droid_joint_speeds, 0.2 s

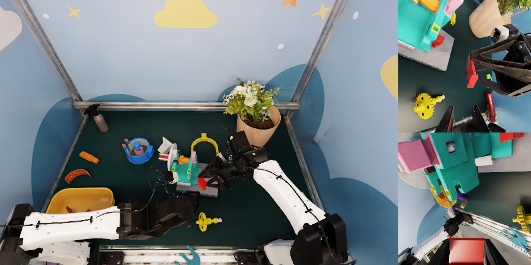R joints 22 77 65 -54 -44 53, 232 -88 206, 2 75 -67, -35 -62 -70, 43. L joints -79 79 62 -26 -32 -85, 163 -50 218, 64 -50 -58, 6 -71 70, 24. Camera -117 -63 898, 63 0 -77, 0 -100 0

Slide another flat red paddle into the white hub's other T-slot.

[-0.11, -0.12, 0.21, 0.10, 0.15, 0.18, 1.00, 0.01, -0.05, -0.21, 0.58, -0.14, 0.47, 0.75]
